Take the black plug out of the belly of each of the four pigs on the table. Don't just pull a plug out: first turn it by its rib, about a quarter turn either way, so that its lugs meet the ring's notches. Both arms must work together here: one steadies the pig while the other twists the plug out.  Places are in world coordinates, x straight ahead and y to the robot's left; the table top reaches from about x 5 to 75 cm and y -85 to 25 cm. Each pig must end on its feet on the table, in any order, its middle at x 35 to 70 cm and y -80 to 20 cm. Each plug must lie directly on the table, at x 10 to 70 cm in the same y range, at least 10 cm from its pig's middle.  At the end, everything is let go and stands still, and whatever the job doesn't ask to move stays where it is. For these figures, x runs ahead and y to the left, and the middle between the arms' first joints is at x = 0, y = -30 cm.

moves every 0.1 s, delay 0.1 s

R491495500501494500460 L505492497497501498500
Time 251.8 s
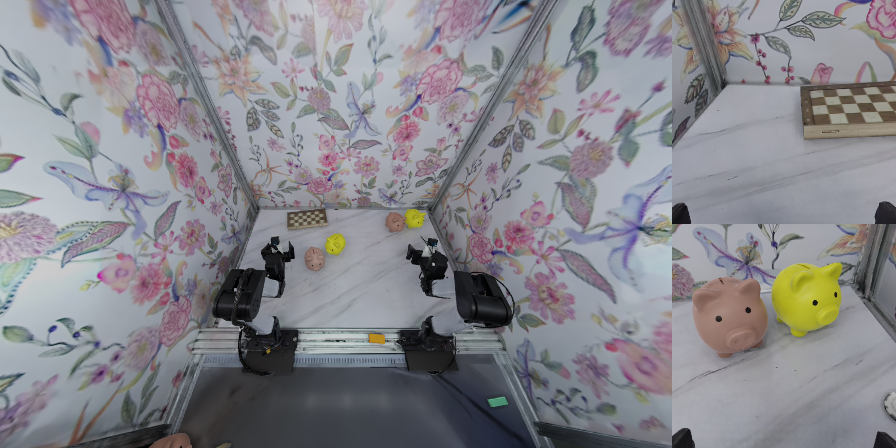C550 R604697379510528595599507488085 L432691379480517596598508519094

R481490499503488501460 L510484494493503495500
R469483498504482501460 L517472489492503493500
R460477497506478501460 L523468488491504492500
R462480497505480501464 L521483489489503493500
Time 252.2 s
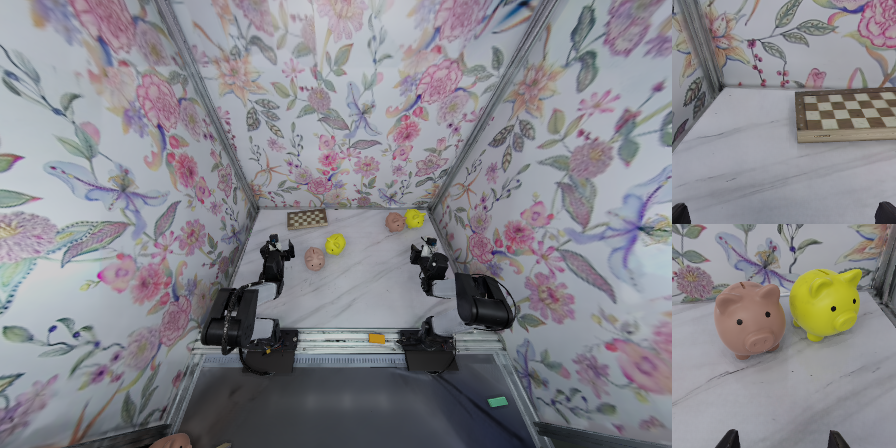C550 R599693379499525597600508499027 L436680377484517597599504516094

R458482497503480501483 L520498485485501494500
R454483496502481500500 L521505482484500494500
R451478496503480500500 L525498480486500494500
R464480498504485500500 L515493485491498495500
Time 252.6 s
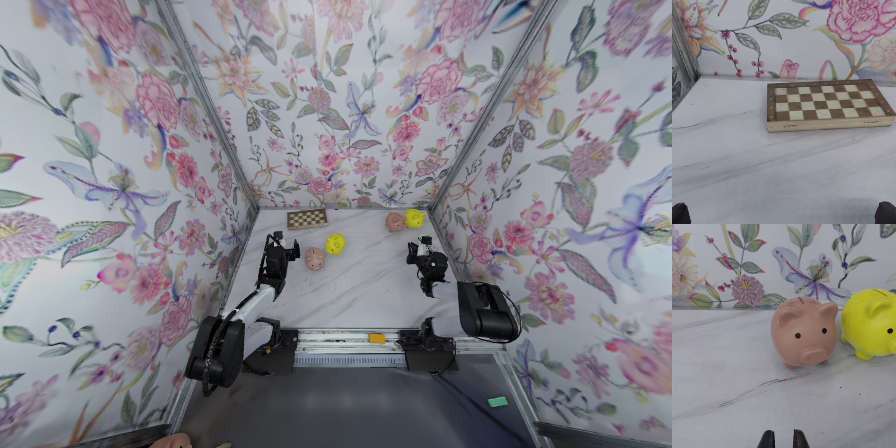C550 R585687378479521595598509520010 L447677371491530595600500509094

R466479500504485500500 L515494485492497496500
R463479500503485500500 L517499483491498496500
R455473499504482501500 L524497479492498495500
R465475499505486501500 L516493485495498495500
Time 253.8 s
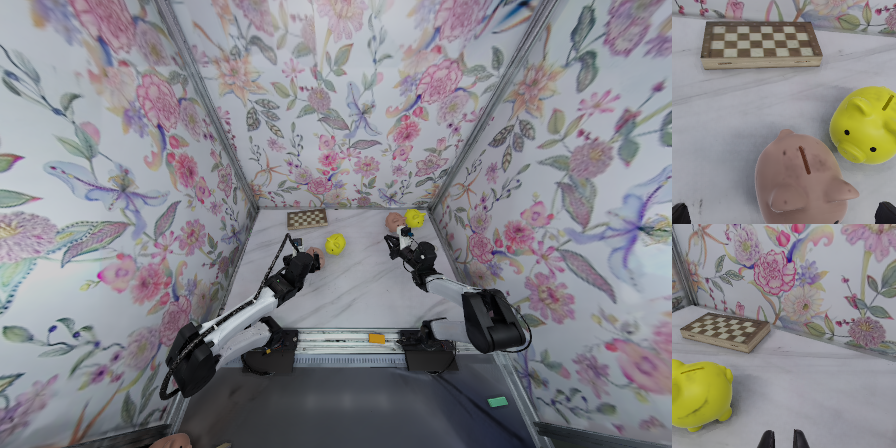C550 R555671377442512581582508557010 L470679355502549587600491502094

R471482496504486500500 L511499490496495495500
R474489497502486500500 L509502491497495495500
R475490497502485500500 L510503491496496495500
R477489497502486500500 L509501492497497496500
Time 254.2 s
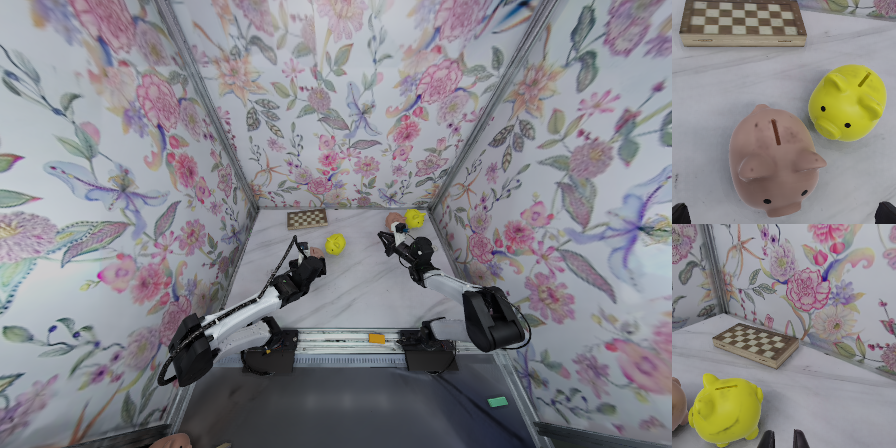C550 R547667377432509573573507568010 L476682351504554584599487503094

R479488496503488500500 L507498495498497496500
R481490496503489500500 L506496496499497496500
R483492496502490500500 L505496497498498496500
R485492498502490500500 L505497498498498496500
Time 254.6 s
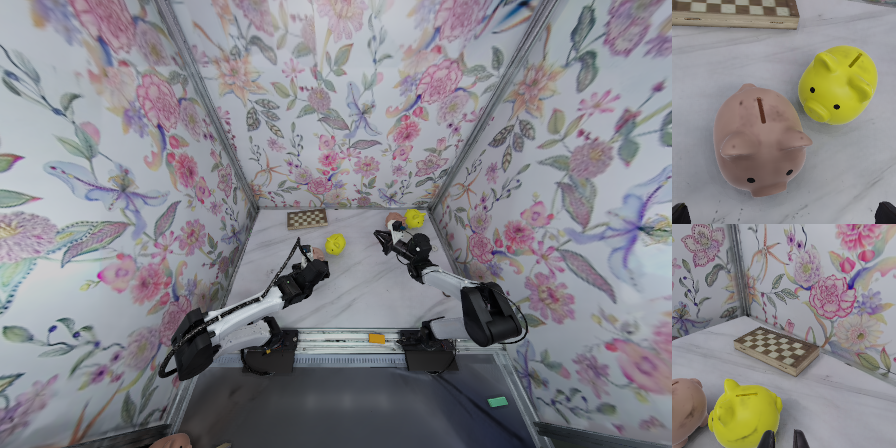C550 R543665376427508567568506573010 L478683349506556582599485504094

R485490498503491500500 L505497498497499495500
R485491498503490500500 L507498497496500495500
R488493497503492500500 L506497498497500496500
R491494497502494500500 L505495499498500497500
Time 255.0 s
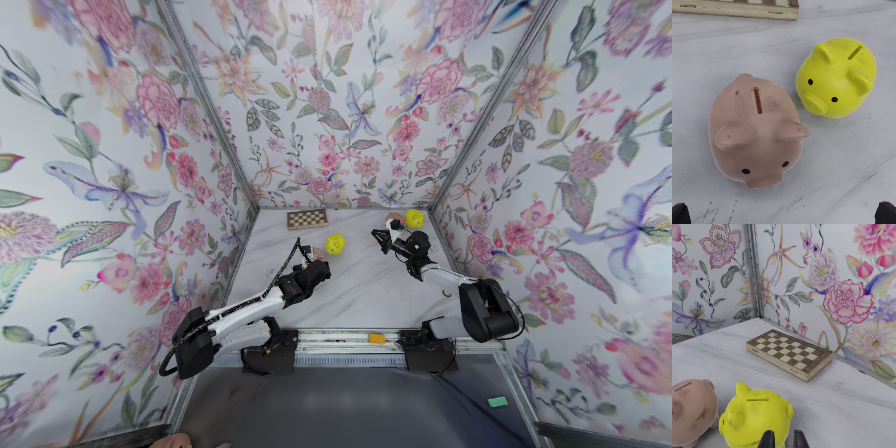C550 R541664376422507562563506578010 L479684348507559581598482505094

R493494498502496500500 L504494500
R494493499503497500500 L504494500
R494493499503498500500 L503493500
R494493499503498500500 L503493500
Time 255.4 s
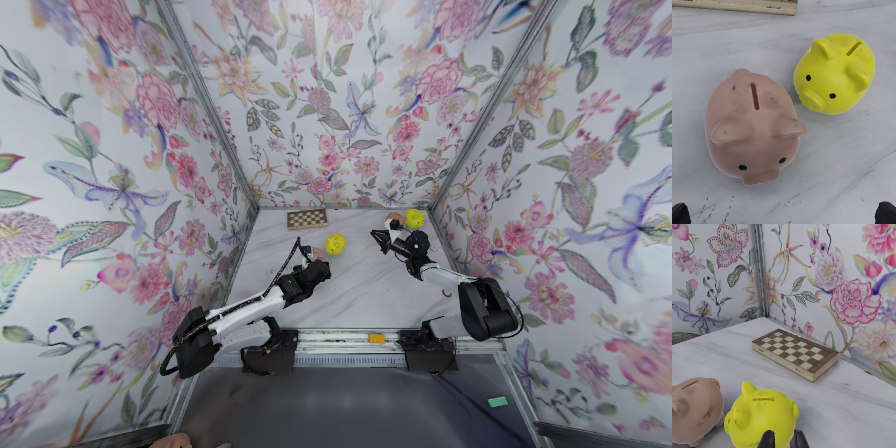C550 R540664376421507561562505579010 L479685348507560580598482505094

R495494500 L502494501
R498496500 L501497500
R499498501
hold
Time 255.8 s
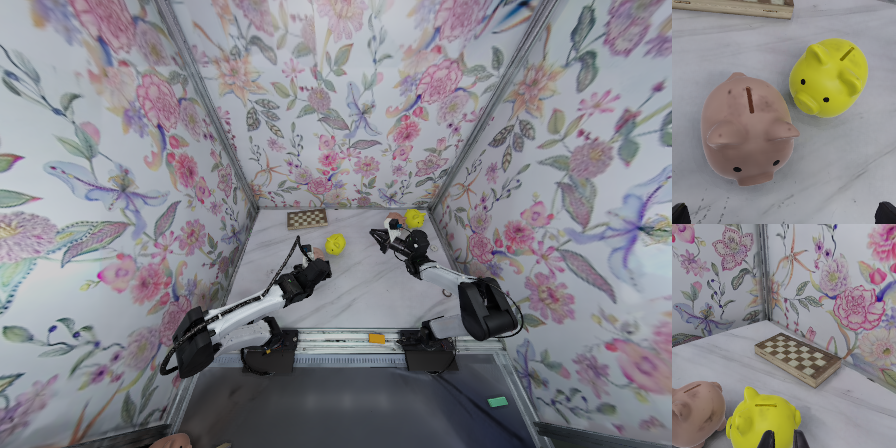C550 R539662376420505560560504580010 L480683348508559580598480505094

hold
hold
hold
L498508509498497503500
L496515519496493506500
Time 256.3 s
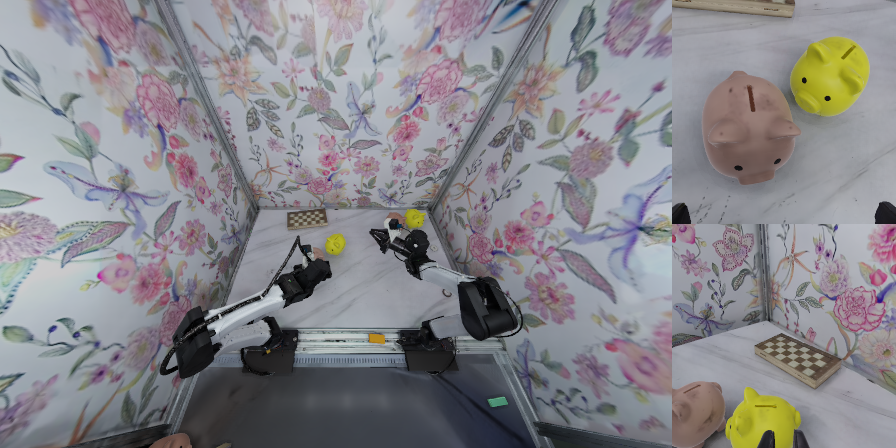C550 R539662376420505560560504580010 L480684349506561579598482506094

L495521526494491508500
L493521529494490507500
L493518528496491505500
L494516528497491504500
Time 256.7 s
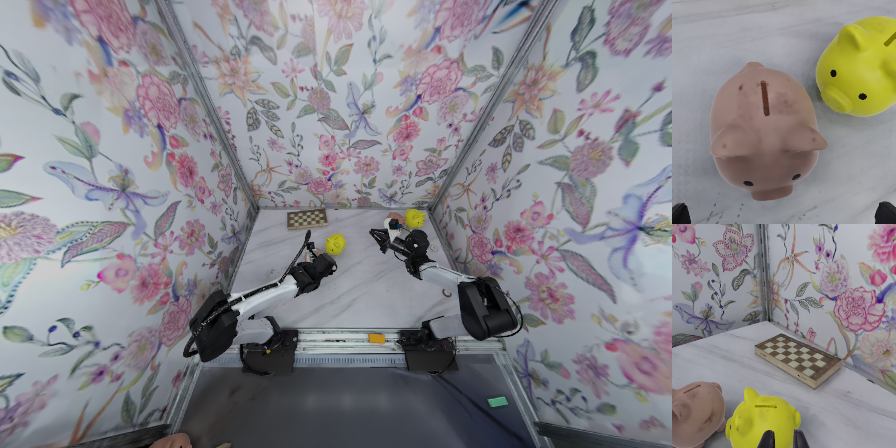C550 R539662376420505560560504580010 L478692355493567574599493515094

L496511520499494502500
L496510518499495502500
L495508516499495502500
L494509518499495502500
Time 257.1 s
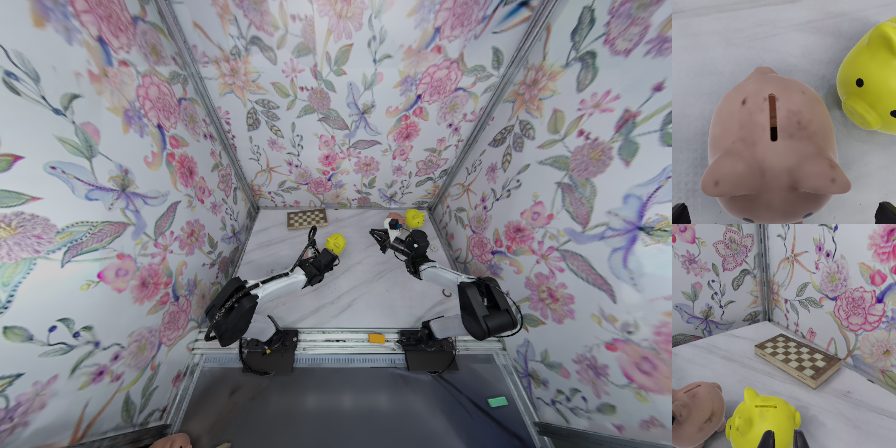C550 R539662376420505560560504580010 L478697360487570570598498520094

L495508514499496502500
L494507512500496501500
L496505511500497501500
L495505511500497501500
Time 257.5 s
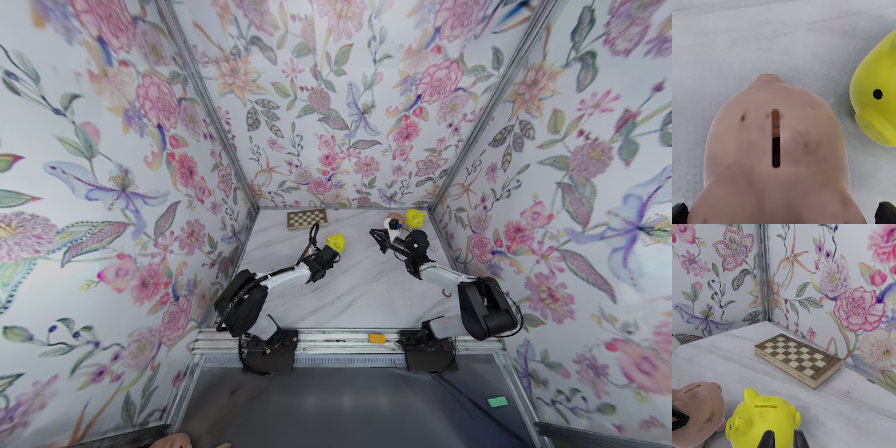C550 R539662376420505560560503580010 L477700364483571568597501524094

L495505510500497501500
L495506510500497501500
L495506510500497501500
L496504508
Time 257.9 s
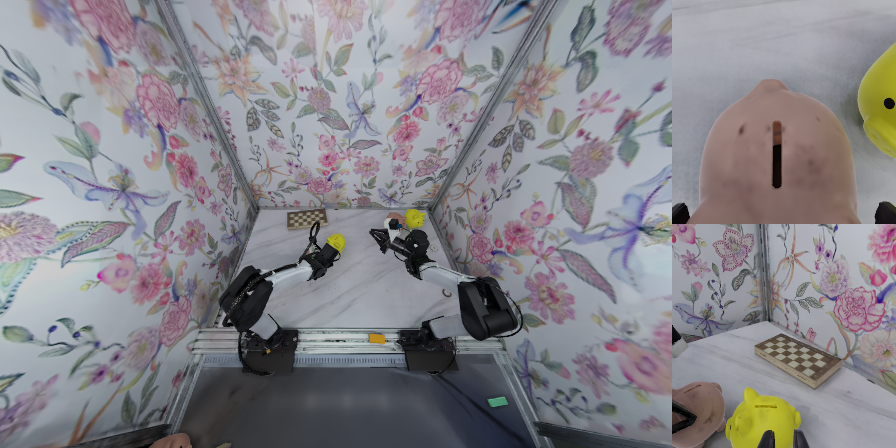C550 R539662376420505560560503580010 L476702366481572567597502526094

L496502506
L497500504
L497500504
L497500504
L497500504
L497500503
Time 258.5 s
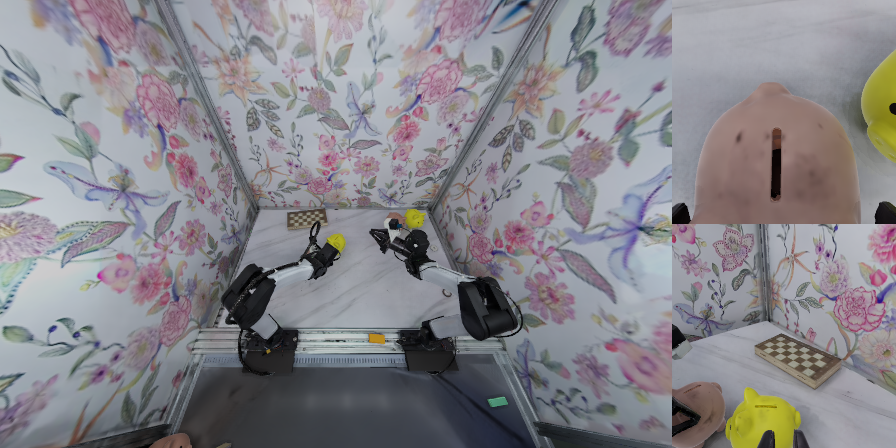C550 R539662376420505560560503580010 L476702367480572567596502527094

L498500502
L498499502
L499500501
hold
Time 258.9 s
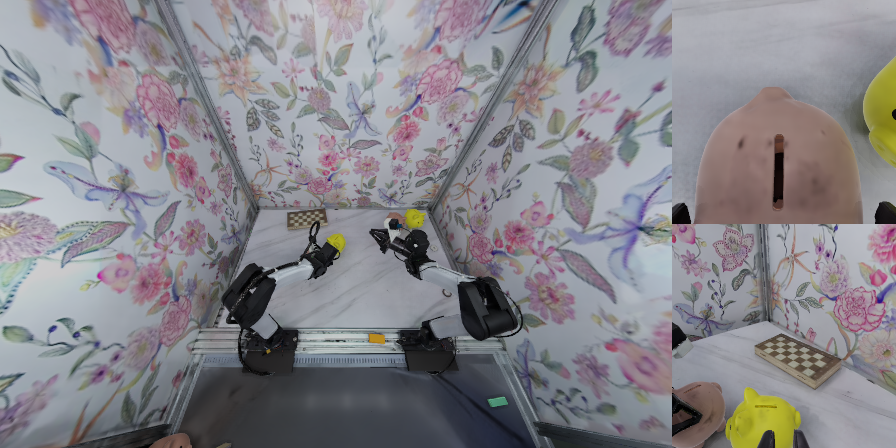C550 R539662376420505560560503580010 L475702367480572567596501527094

hold
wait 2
L499499500500500501460
L499499500500500501460
L500500500500500500460
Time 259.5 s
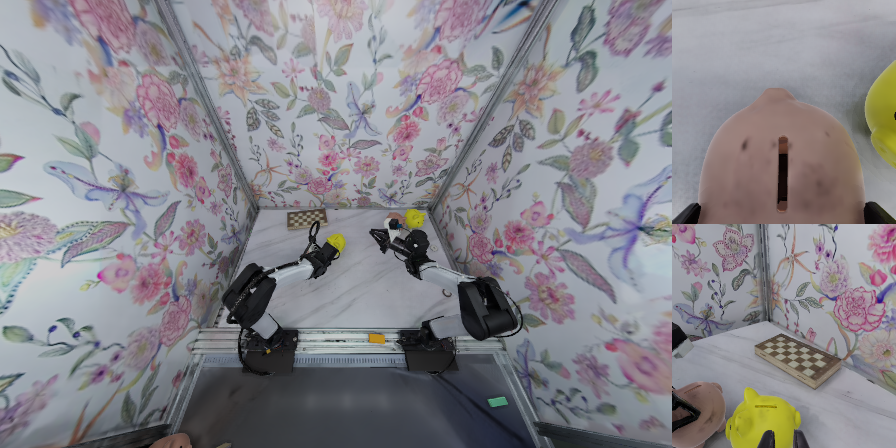C550 R539662376420505560560503580010 L475702367480571567596501527079

L500500500500500500460
L499501499500500500460
L499501498499500500460
L499501498499500500460
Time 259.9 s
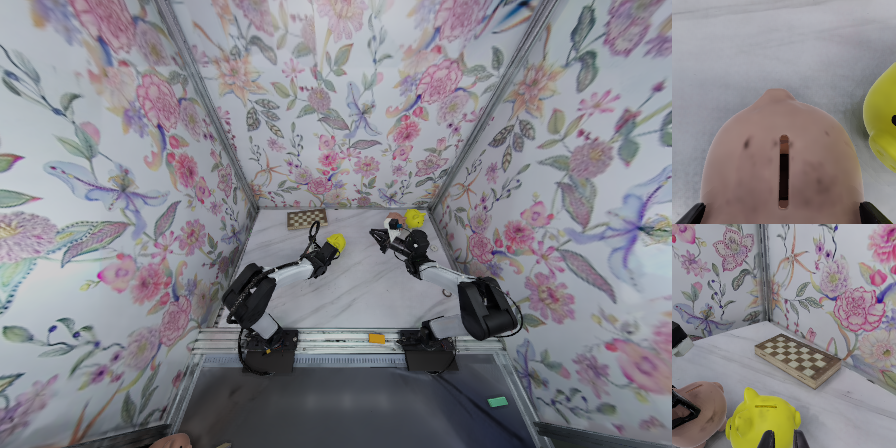C550 R539662376420505560560503580010 L475702367480571568596501528075

L499502498499500500460
R499500500500499500500 L496493497499502495490
R497501500 L493485496499504489490
R496501500500497500500 L490475495498507482490
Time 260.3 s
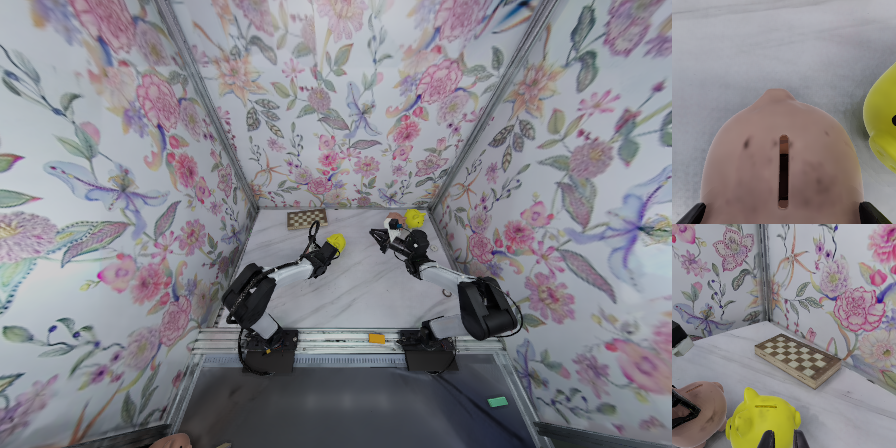C550 R539662376420505560560504580009 L474701368482572567596499528075

R495501500500497500500 L491467495499509478490
R495500500501497501500 L496465495498512476490
R495500500501496501500 L501469494497514475490
R494499499502496501500 L503472493496515475490
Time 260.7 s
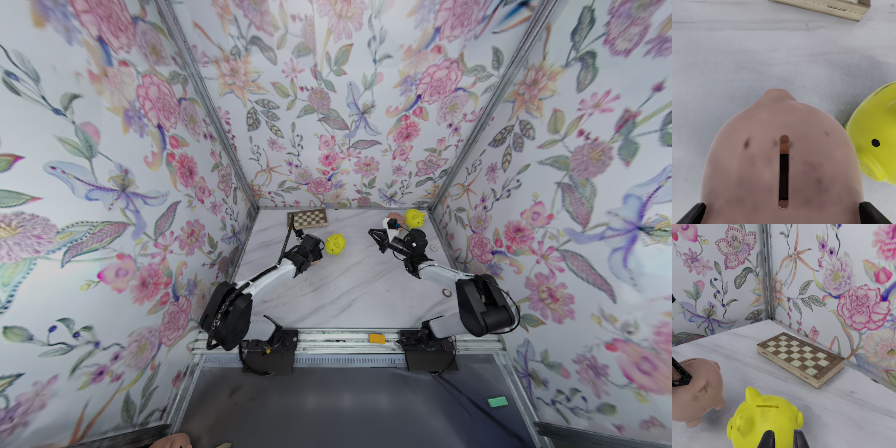C550 R537664377419506558558504581009 L467689368503574567593474525075

R495498499502496501500 L506470493497516474490
R495497498502496501500 L509464495499516473490
R494498499502496500500 L512457498501517472490
R494499499502496500500 L516453501503517471490
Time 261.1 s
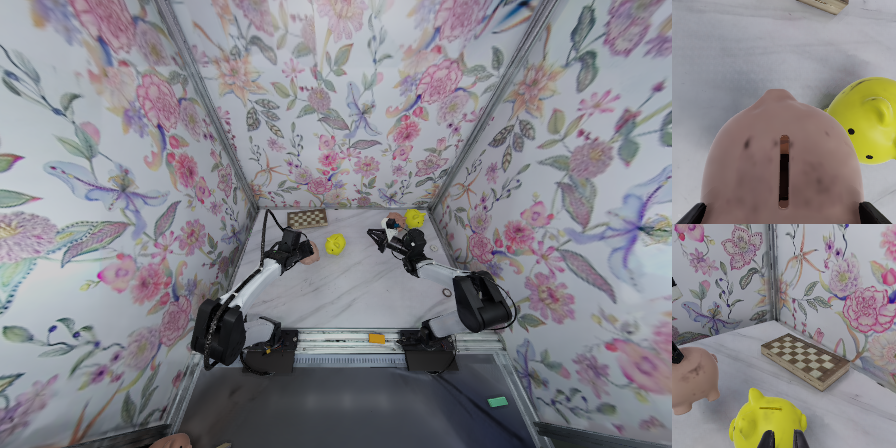C550 R536664377417505556556503582009 L464684367521575563588457522075

R494500499502496500500 L518453502503517471490
R494500498502496501500 L523456504503517471490
R494499498502496501500 L527458506503517471490
R494499499502496501500 L531464510503517470490
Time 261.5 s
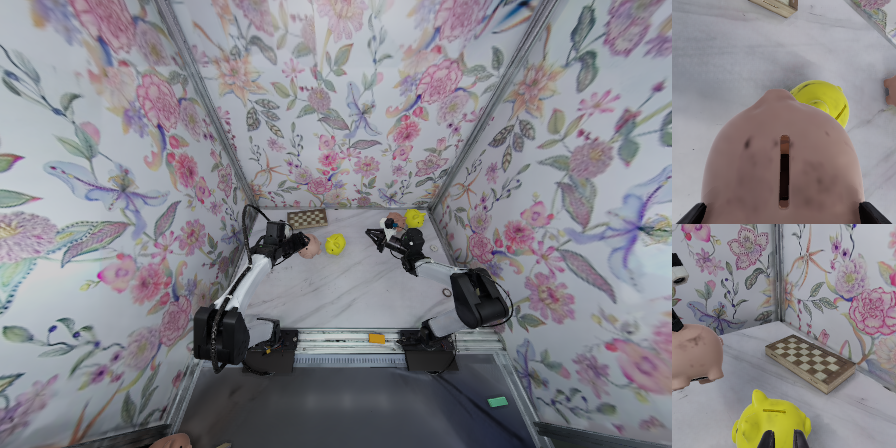C550 R534665377416504554554503584009 L466674370547565559574434514075

R495498499502496500500 L533468512503516469490
R495499499502496500500 L535468516504515469490
R495499498501496500500 L536466519506514468490
R494500498501495500500 L537465522507513468490
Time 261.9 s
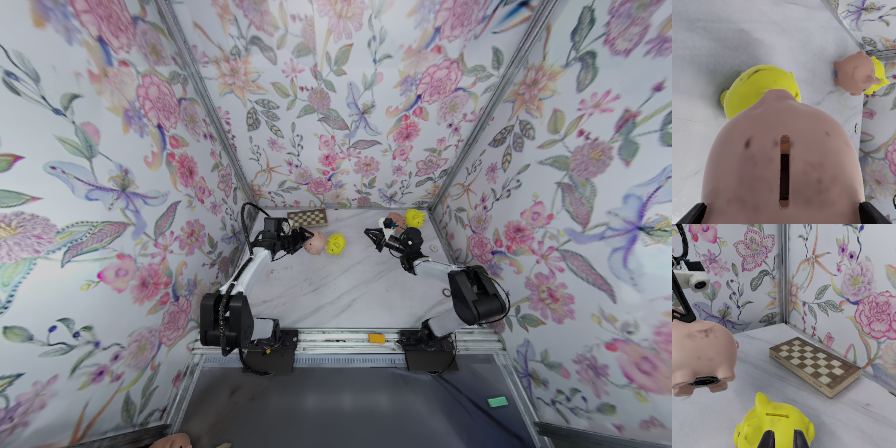C550 R533664378414504552552503586009 L472673374565555552558420513075

R494501498501495500500 L537466523508513468490
R494501499501496500500 L537470522508513468490
R494501498502496500500 L537473519507513469490
R496500498502497500500 L530477509507512476490
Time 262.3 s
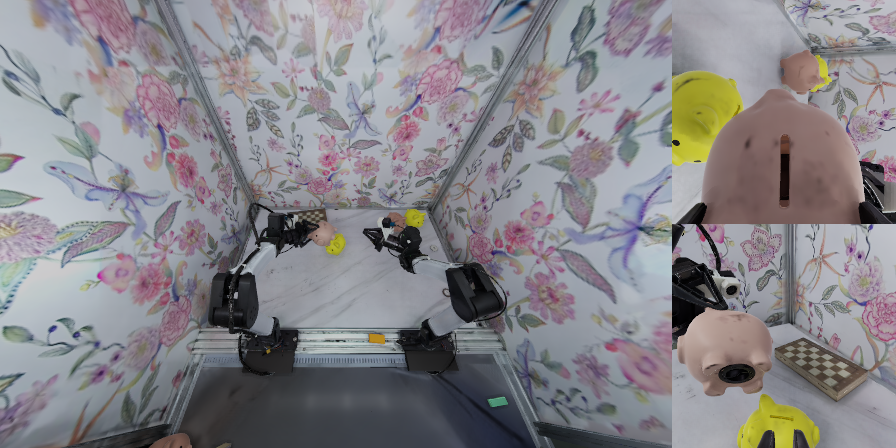C550 R531665378413504549549503587009 L480671383579535550535407510075

R497500498502497500500 L528477505507512479490
R497500499502497500500 L525476503508511481490
R497500499501497500500 L524478503507510482490
R497500499 L521483500506510485490
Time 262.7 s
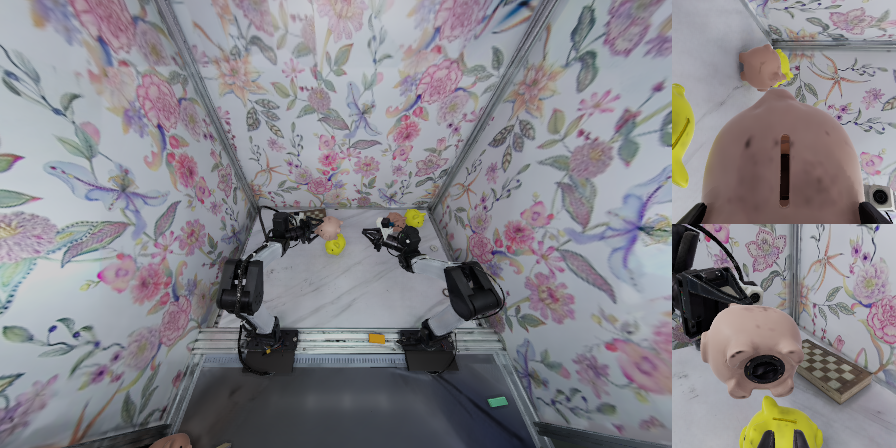C550 R531665378412503547547502588009 L487669388587519546517402508075

R498500498 L516484496506509489490
R498500498 L514484495506508490490
R498501498501498500500 L514485495506508491490
R497501499 L515488495505508491490
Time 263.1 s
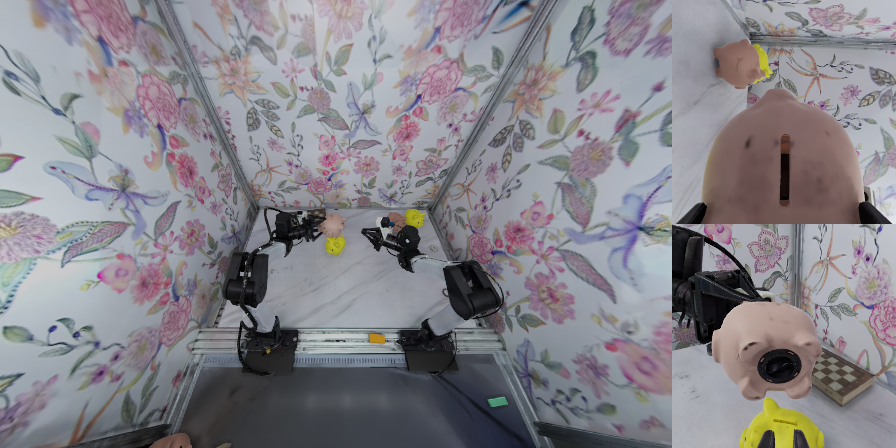C550 R530665378411503546546502589009 L489668390589511545509401507075

R497501499 L515491496504508492490
R497501499501498500500 L514489496505508492490
R498499499 L512488494506507493490
L509486493506507495490
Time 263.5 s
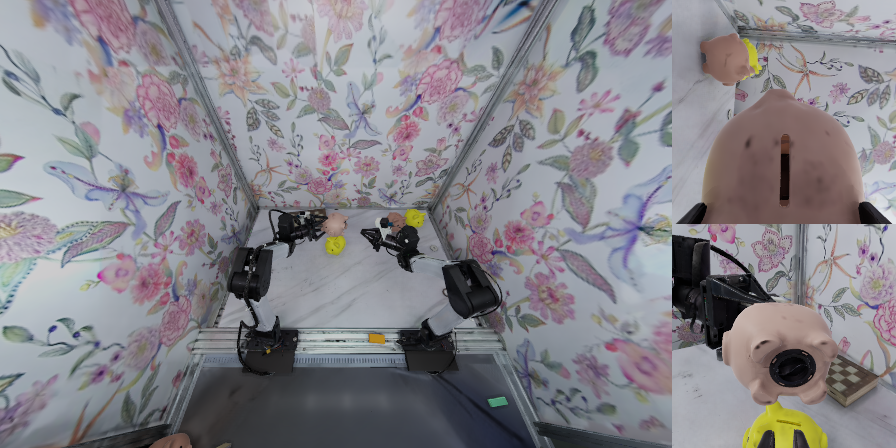C550 R529665378411503545545502589009 L492669391590507543504400508075

L507485492507506496490
L507487491506506498490
L506488492506505498490
L506490492505505499490
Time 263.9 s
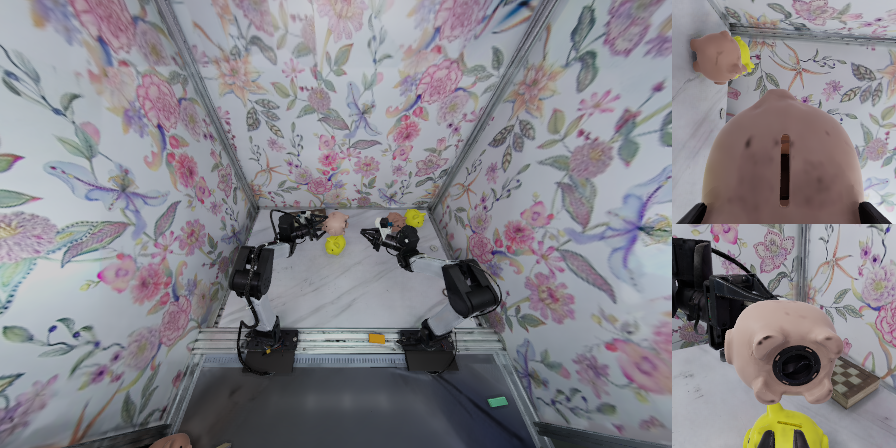C550 R529665378411502545545501589009 L492668391591504542502400507075

L506491493505505499490
L504494495504503499490
L502495497503502499490
L500498499
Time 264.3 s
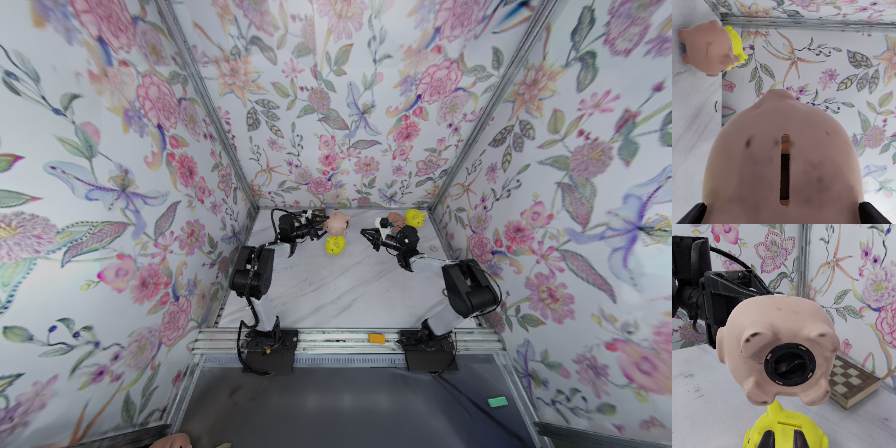C550 R529665378410502544544501590009 L494665389592501538500400502075

hold
L499502501
L499502501
L499503501
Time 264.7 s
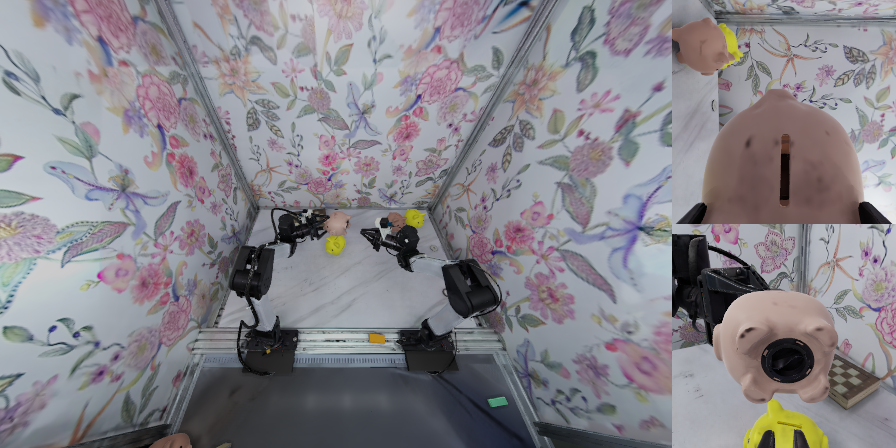C550 R529665378410502544544501590009 L494665389593501538500400501075

L499503501
L499503501
L500503501
L500502501
L500502501
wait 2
R492501504498498501500
R484501507496497502500
R479502509495496503500
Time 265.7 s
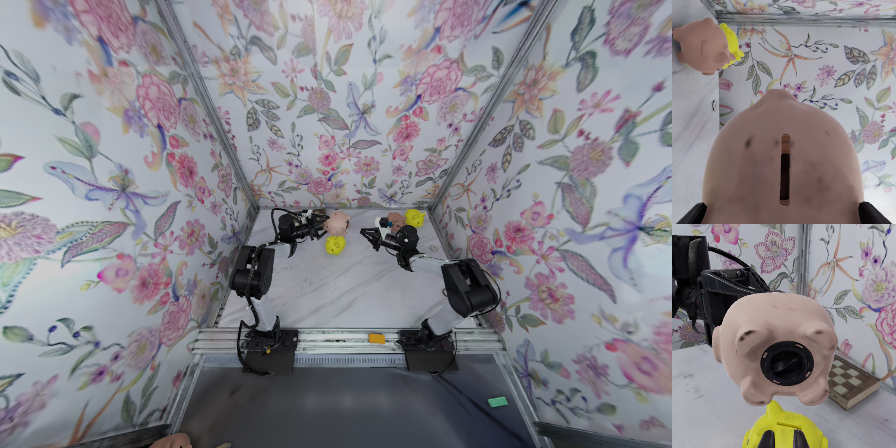C550 R527665379410502543543501590009 L494665389593501538500400501075

R480502507494496503500
R485501506494497503500
R491499504495498503500
R492499503496498502500
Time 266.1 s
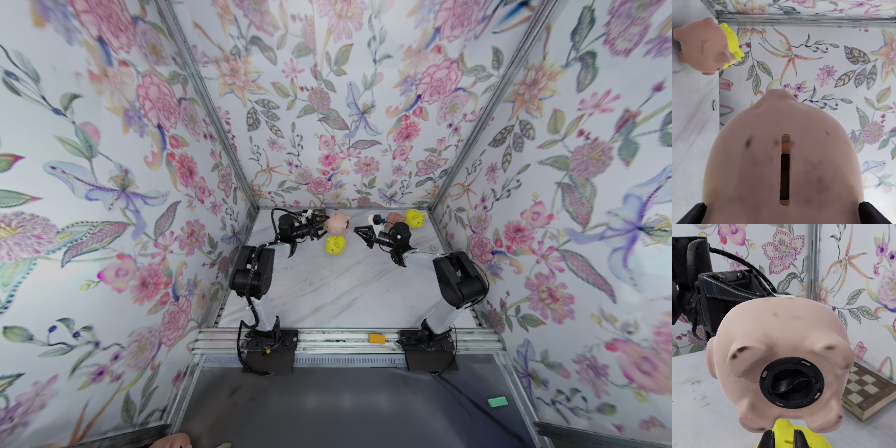C550 R521666381408502539539506592009 L494665389593501538500400502075

R492500502496498502500
R491500502496498502500
R491502502495498502500
R491502502495498502500
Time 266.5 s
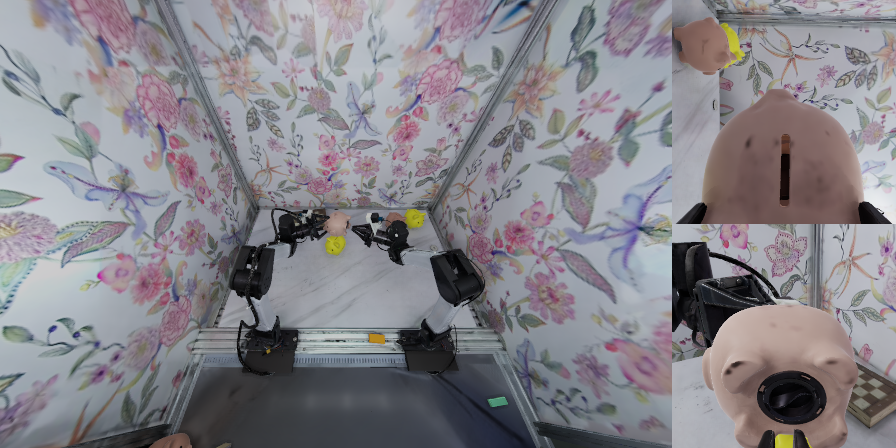C550 R519666383407501538538508592009 L494665389593501538500400502075

R492501503496498502500
R495500501476499509500
R497500500456499517500
R499500499440499523500
